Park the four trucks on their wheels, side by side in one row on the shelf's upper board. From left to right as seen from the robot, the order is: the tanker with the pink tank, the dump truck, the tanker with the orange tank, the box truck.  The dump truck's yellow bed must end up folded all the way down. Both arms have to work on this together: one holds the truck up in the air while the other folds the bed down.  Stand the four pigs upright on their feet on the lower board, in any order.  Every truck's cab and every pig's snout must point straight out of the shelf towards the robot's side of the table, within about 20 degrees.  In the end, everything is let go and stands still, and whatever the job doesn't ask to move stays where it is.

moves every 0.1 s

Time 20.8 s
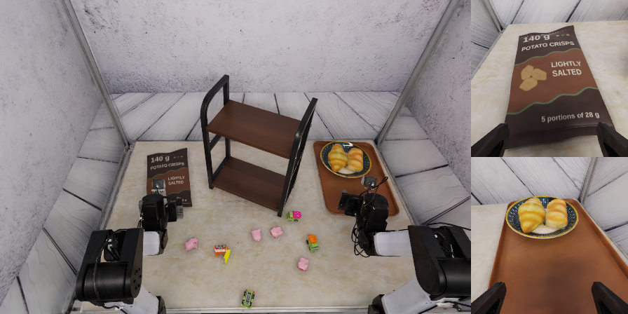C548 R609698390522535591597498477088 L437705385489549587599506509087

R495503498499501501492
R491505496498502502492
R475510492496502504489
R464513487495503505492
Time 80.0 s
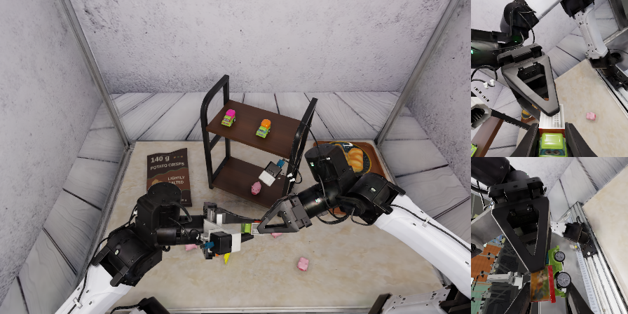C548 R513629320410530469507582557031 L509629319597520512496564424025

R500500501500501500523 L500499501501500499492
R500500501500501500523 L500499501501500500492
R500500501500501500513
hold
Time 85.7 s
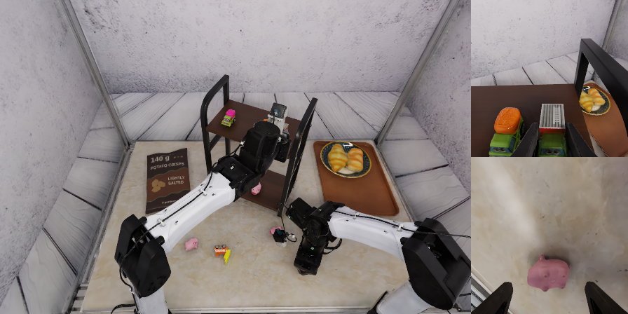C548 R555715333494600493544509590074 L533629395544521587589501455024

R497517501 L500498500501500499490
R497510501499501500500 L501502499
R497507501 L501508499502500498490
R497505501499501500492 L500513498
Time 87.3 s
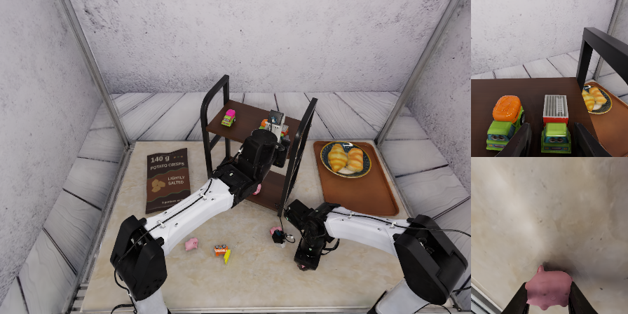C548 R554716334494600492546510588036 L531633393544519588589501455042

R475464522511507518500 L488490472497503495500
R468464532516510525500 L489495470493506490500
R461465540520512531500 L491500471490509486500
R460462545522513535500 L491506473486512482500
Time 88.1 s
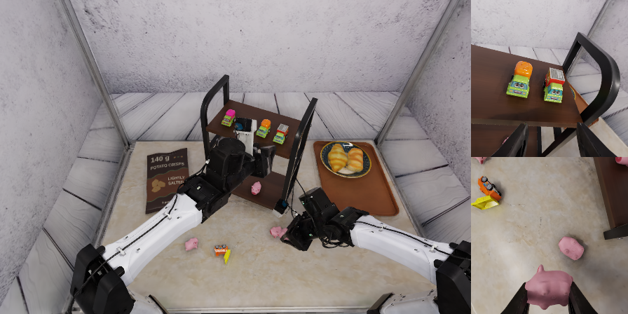C548 R538698351447580529559510580036 L521633380561521576577463448048

R473426535526506540500 L489507466478517472500
R480420528527504539500 L495507462475518470500
R484414523528502539500 L501506459472518469500
R490408515530500538500 L514506456469519469500
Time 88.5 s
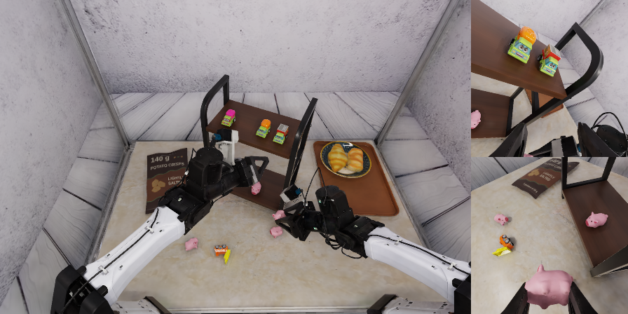C548 R534681358427551546560514579036 L517636370576519563556431454050

R494405508531498538500 L522507455467520470500
R501402498532496537500 L528508454465520472500
R507401490533495536500 L530509452464521475500
R511410482532494531500 L529507453468520480500
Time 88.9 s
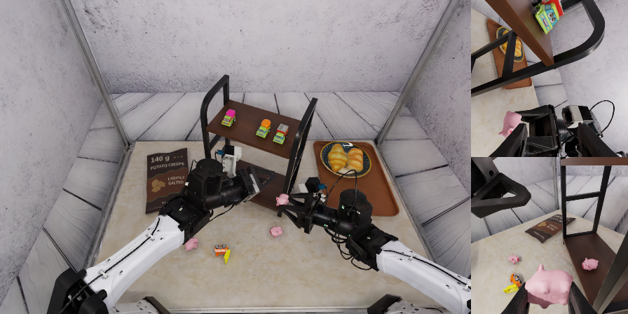C548 R535660358416513553554513583035 L524641359588517544529408476050

R513419477530494527500 L523505457472518483500
R512439480523496519500 L515503468481513489500
R511456484518497513500 L510502476488509493500
R508469490513499508500 L506499484494506495500
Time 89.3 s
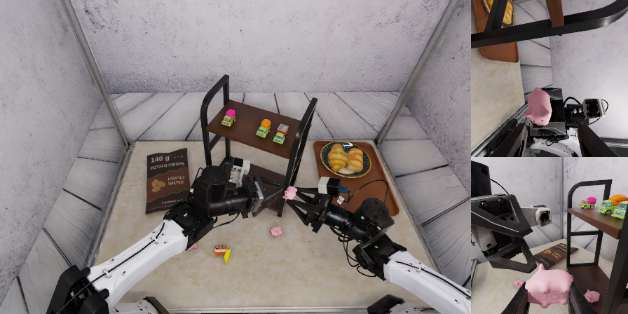C548 R537647353414490550549507587035 L529643351594515531518402493050

R506479493509500506500 L503498488498504497500
R505482495507500504500 L502498491499503498500
R505484496507500504500 L501498491500503498500
R505484496507501504500 L501499491500503499500
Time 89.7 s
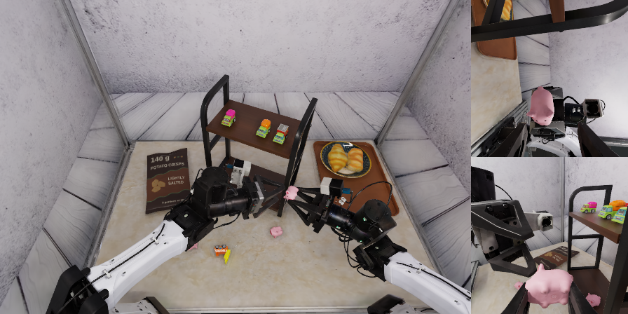C548 R538646352414488549548507587035 L529643350594514530516401495050

R505484497507501503500 L501499492501503499500
R504487498505501503500 L501499493501503499500
R503491499504501502500 L501500496
R501495500 L501501498
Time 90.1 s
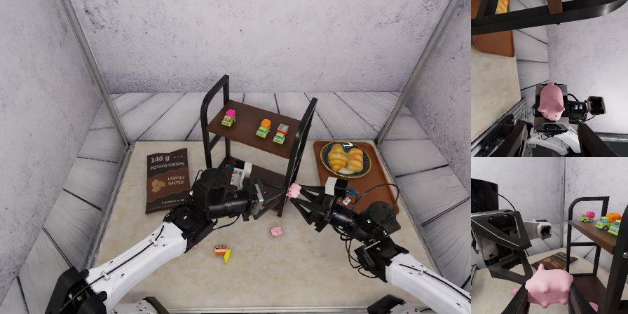C548 R539642351414483548549503587035 L529643349595513528515401494050

hold
hold
hold
hold
L505498504500499498500
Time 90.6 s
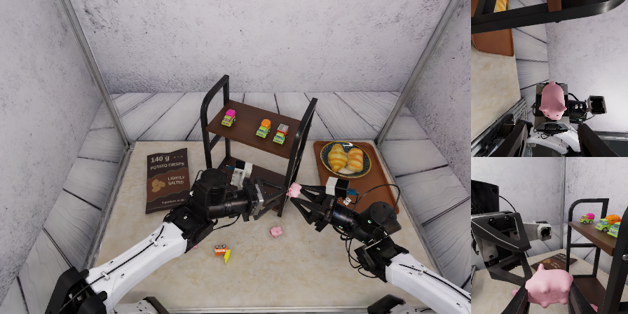C548 R539642351414482548549503587035 L529642348595513527515401493050

L510496507500497496500
L521498510499497496500
L528504514498497497500
L525505514498497499500
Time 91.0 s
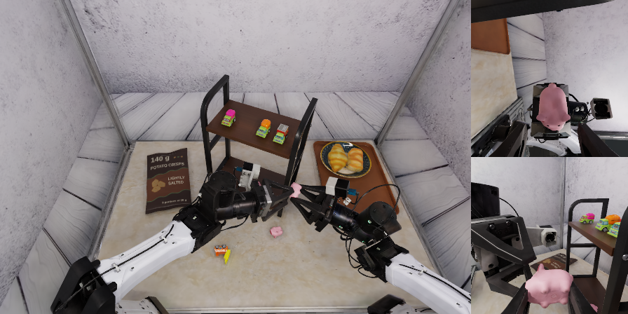C548 R539642351414482548549503587035 L535645348596511526513401495050

L519499513499497499500
L509490510501497498500
L505490509501498498500
L503493508
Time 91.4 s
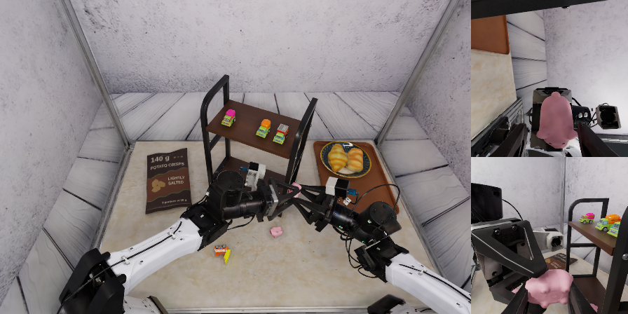C548 R539642351414482548549503587035 L538645349596511526512401495050

L503495508
L503495508501498499493
L503495508501498500493
L502496507501498500471
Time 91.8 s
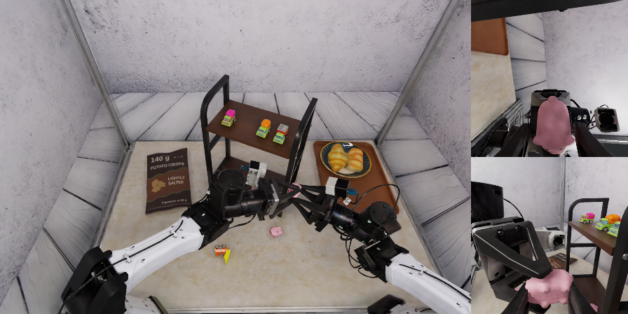C548 R539642351414482548549503587035 L539644350596510526512401495038

L501497505500498500475
L500500503500499500487
L499499502
R500501500499500499527 L499498502
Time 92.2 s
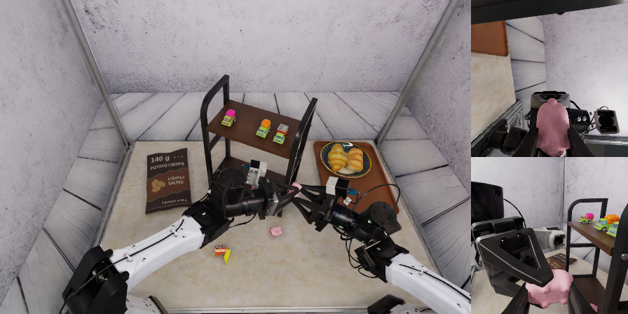C548 R539642351415482549549504587041 L539644351596510527512401495022

R500501500500500499527 L500498502
R500501500500500500515 L500500501500499500506
L500502500
R501499498501499500500 L499509504501499504500
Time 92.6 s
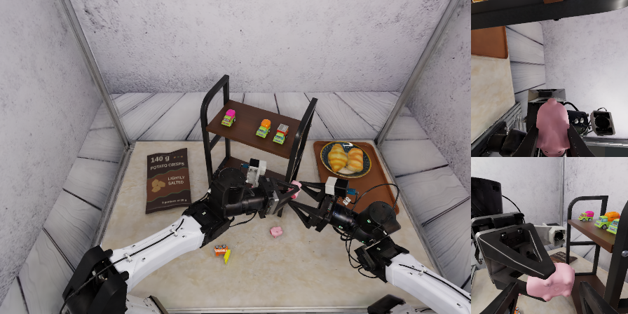C548 R539643352414483549549504587061 L539643352595510528512401495022

R502500496500498500500 L497515508502498507500
R508502492 L495529516504496514500
R514503489 L492541521506494520500
R518507488 L487554529507493526500
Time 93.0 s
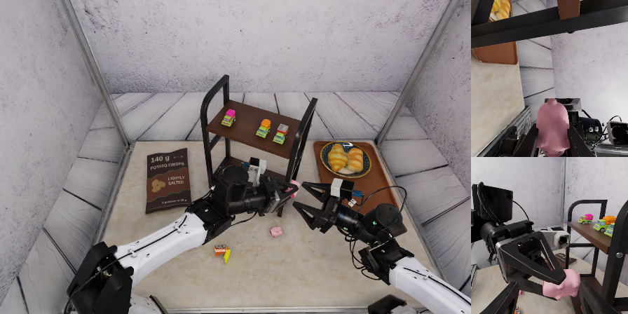C548 R542641349414482548549502587061 L539648356593518533522403491022

R518510488 L482561532507493530500
R514511491496499499500 L478564530507494532500
R511510494496499500500 L475563527506496533500
R505510496496499500500 L472561522506499533500
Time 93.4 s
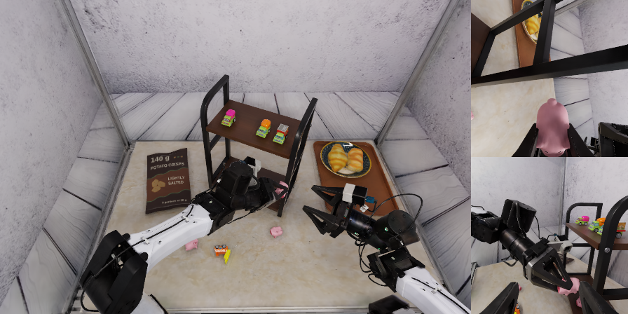C548 R547641347415481548549500587061 L534664366582539541548413487022

R502511499495499500500 L470560520505500534500
R500509500495499500500 L467558519506502534500
R500508500496500500500 L465556519506504534500
R500507501496500501500 L464551523509505534500
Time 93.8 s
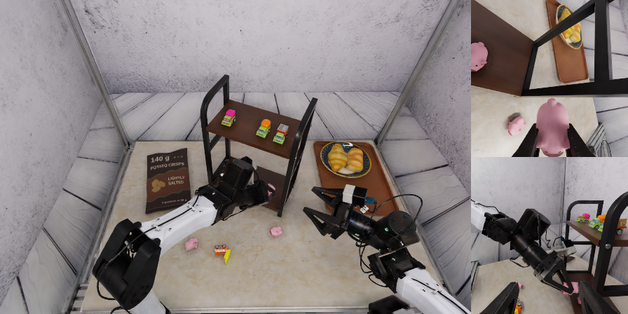C548 R547643346414482548549501587061 L526678374567559545571432481022

R500506501497500501500 L464546527512507534500
R500505501 L465540531514509534500
R500503500 L464535534516510533500
L463533535515510533500
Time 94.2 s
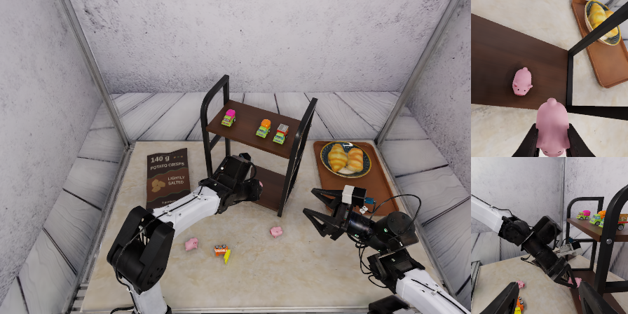C548 R547644346414483548549503587061 L518688386551569551586460468022

L463532533514510532500
L466531531511510530500
L468530528509509528500
L475529527506508523500
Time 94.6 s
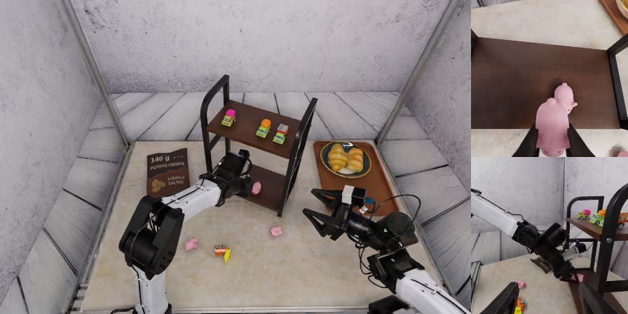C548 R547644346414483548549504587061 L509695397537573558590487458022

L482528525503506519500
L491526522501505513500
L496524518499503508500
L497520510498502505500
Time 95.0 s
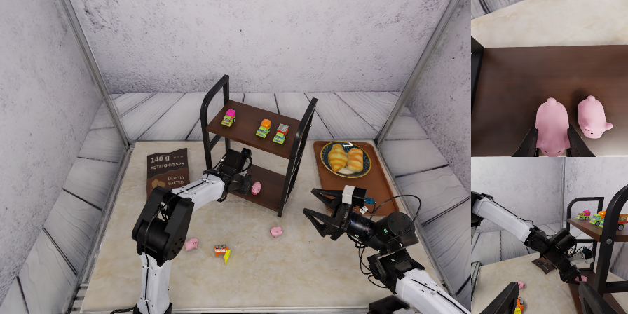C548 R547644346414483548549503587061 L508702405531575558589499455022

L497516506498501503500
L496511502498501503500
L496508501
L496507499
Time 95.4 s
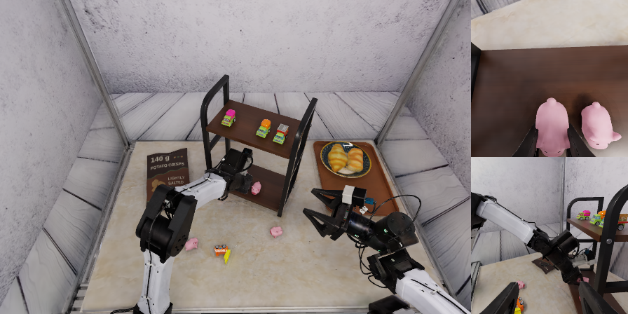C548 R547644346414483548549503587061 L508703407530575559589500454022

L495508498
L495509497497500502500
L495509497497500502500
L495509497497500502500
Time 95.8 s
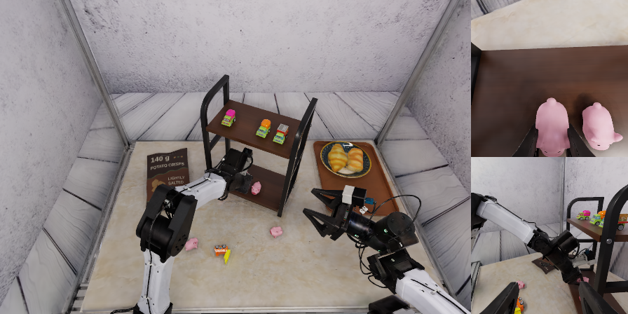C548 R547644346414483548549503587061 L508703407530575558589500454022

L495508497
L497506497
L498504497
L499503497
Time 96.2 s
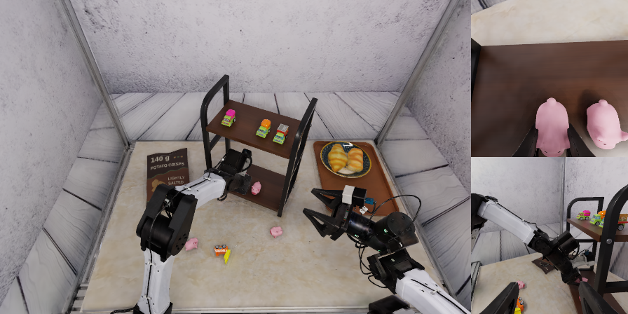C548 R547644346414483548549503587061 L507704407529577557589501454022

L500502498
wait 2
L499503498
L498505497498499500500
L496509496497498500500
L495513496496498500500
L495514496497498500500
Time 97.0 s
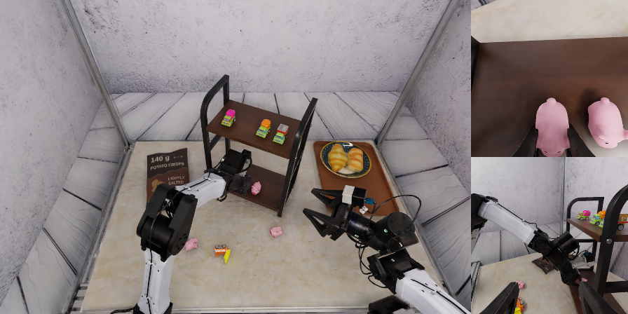C548 R547644346414483548549503587061 L507706406528578556589501455022

L496514496497498500500
L497511496498498500500
L498507497
L498505498499498499526
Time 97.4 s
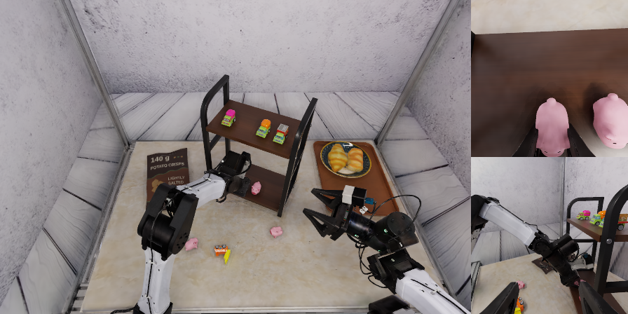C548 R547644346414483548549503587061 L506708406527579555589501455027

L499504498499498499526
L499503499499498499515
L499503498
L498502497
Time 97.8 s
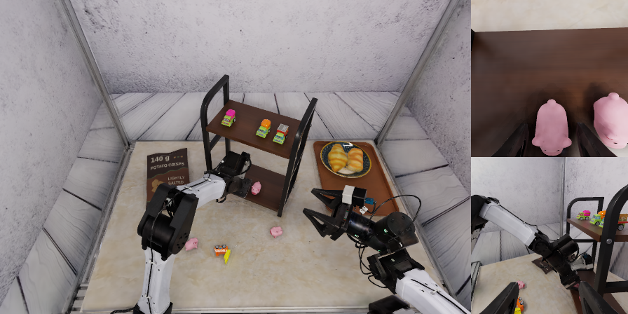C548 R547644346414483548549503587061 L506708405527579555590500456047

L498500496
L497493494
L496486492500500500500
L492478487500502501500
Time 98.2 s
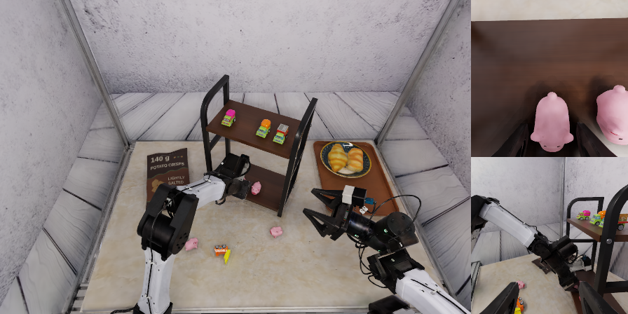C548 R547644346414483548549503587061 L505710403526581553590499456047

L487472481499504502500
L475470474498508504500
L466470471497513506500
L453480463495518508500
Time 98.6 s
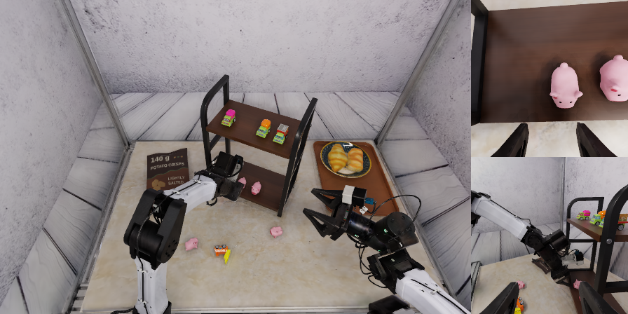C548 R547644346414483548549503587061 L496704397525583550588502452047

L446490455492521510500
L444498445490524509500
L446499439489526507500
L453498433490528503500
